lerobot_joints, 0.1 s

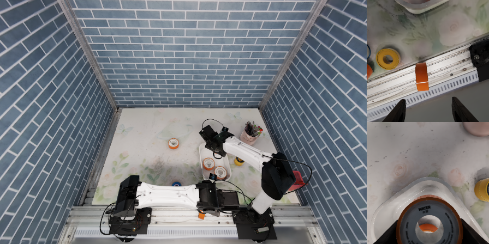R joints 37 98 74 -53 27 64, 331 -157 112, 43 -25 -87, -52 -86 0, 70. L joints -89 104 93 -71 -8 -70, 27 -62 146, 15 -13 -98, -33 -94 8, 60. Camera -115 50 901, 63 -1 -78, 0 -100 1
{"right_j1.pos": 37.1, "right_j2.pos": 98.0, "right_j3.pos": 73.8, "right_j4.pos": -52.8, "right_j5.pos": 26.8, "right_j6.pos": 64.2, "right_grip.pos": 75, "left_j1.pos": -88.9, "left_j2.pos": 103.9, "left_j3.pos": 93.4, "left_j4.pos": -71.3, "left_j5.pos": -7.9, "left_j6.pos": -70.2, "left_grip.pos": 65}

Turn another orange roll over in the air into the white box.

{"right_j1.pos": 37.2, "right_j2.pos": 98.2, "right_j3.pos": 73.9, "right_j4.pos": -53.7, "right_j5.pos": 27.1, "right_j6.pos": 64.2, "right_grip.pos": 31, "left_j1.pos": -89.6, "left_j2.pos": 106.8, "left_j3.pos": 98.2, "left_j4.pos": -78.8, "left_j5.pos": -5.6, "left_j6.pos": -73.1, "left_grip.pos": 65}
